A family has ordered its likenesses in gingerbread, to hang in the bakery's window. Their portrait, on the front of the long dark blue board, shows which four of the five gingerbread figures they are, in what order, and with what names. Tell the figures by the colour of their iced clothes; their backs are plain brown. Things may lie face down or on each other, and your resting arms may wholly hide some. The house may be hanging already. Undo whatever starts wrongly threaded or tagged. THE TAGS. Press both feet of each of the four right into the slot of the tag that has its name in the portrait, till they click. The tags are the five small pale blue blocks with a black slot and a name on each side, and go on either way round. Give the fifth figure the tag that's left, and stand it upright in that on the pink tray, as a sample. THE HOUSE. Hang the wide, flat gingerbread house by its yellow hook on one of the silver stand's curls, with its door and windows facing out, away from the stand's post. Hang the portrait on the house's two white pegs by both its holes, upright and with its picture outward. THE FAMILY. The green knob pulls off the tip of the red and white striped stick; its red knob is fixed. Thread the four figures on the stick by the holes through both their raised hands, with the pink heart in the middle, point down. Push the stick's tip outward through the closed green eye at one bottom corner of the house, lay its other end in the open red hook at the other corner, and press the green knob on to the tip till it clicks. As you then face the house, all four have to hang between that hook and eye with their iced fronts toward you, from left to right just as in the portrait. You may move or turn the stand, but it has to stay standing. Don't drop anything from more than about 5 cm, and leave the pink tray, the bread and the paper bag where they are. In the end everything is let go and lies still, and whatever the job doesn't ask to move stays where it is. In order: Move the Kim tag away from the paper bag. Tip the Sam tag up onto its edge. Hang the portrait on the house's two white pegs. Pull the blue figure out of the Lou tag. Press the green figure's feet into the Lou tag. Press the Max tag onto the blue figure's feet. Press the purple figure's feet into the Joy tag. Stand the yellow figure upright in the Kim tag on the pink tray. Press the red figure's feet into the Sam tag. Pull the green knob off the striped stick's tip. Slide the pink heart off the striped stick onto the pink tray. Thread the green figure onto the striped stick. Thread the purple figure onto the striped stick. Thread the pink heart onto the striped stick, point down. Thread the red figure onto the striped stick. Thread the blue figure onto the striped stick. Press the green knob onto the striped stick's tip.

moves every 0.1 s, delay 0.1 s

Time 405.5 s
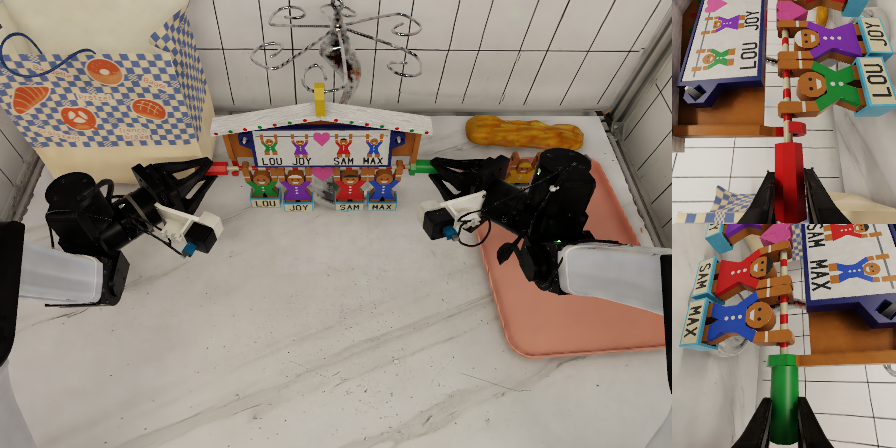C556 R536640371428519567497403525020 L455642370571501570503600495020

R499501498
hold
hold
hold
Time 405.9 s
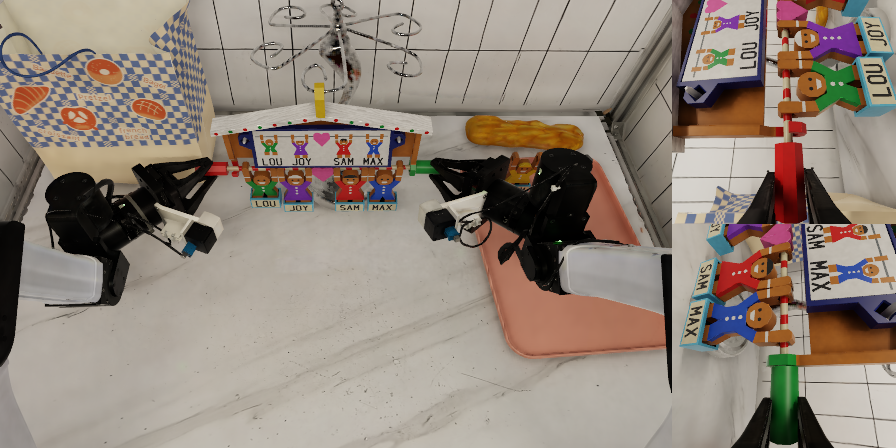C556 R536640370428519566497403525020 L456642370571501570503600495020

hold
R499501499500500500525 L501500500500500500525
R499501499500500500525 L501500500500500500525
R500501500500501500521 L501500500499500500521
R511503507499506499500 L496500501
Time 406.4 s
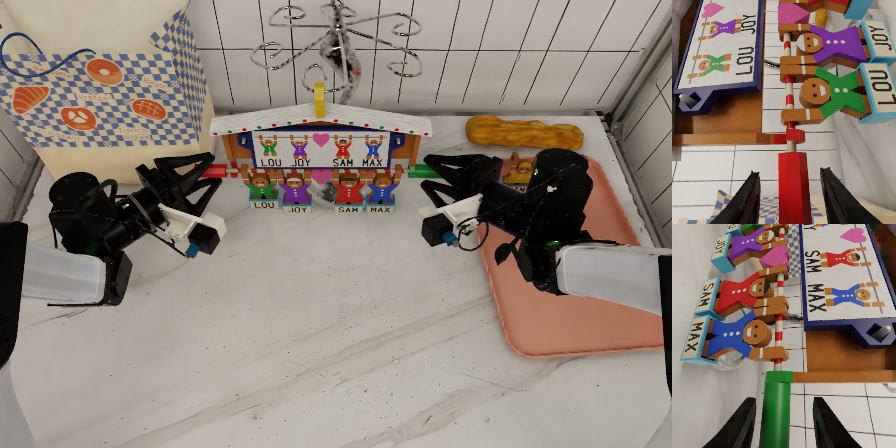C556 R532639368422518561496403524043 L457642370572501569502600496043

R515504510499509499500 L494500502
R514504510499508499500 L495499502
R516502506499508499500 L492497499
R517499502499507499500 L490495496
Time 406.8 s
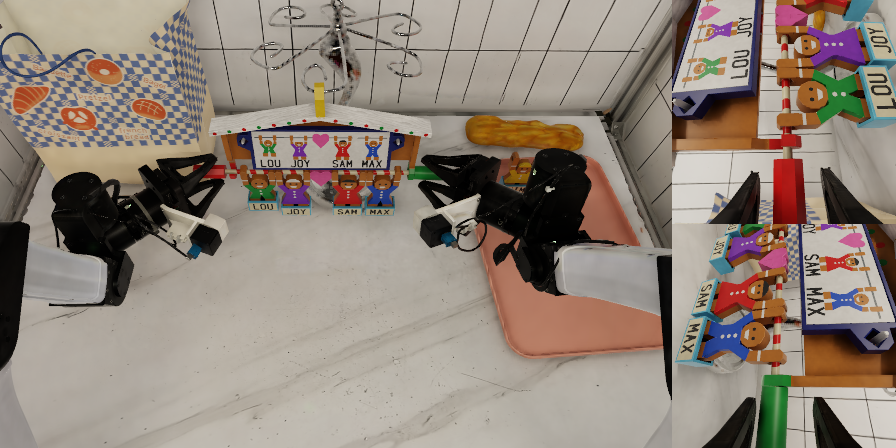C556 R533639368423518561496403524043 L457643370572502569501600495043

R519493492499504499500 L484491489
R521485484 L481486482
R523478479 L479481477
R520478477 L481480477
